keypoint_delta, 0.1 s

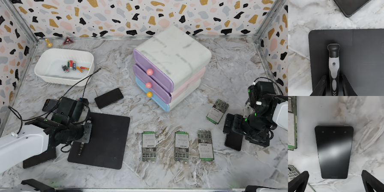R 331 659 209, 1 100 2, 93 0 -38, 88. L -233 680 237, 6 94 34, 99 -1 -15, 25. Camera 697, -1 87 50, 100 2 0

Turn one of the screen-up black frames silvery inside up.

R499517505495499504502501498 L499472496492502492501502491
